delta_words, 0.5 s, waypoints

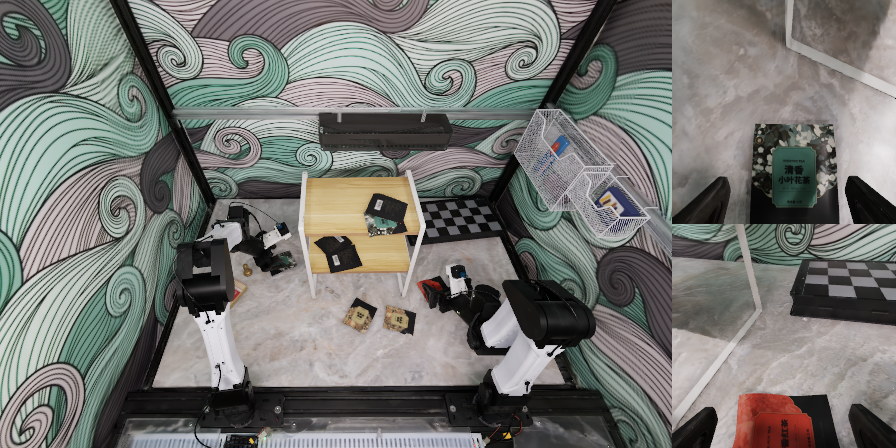R 321 839 472, -34 34 88, 94 4 35, 93. L -197 848 575, 51 82 25, 47 -3 -88, 83. Camera 890, 0 76 64, 100 0 0

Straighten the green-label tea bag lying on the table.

R left 1 up 9 near 1 tipnear 2 ccw 1 tipleft 1 open 1 L right 2 near 3 tipnear 1 tipright 1 open 1
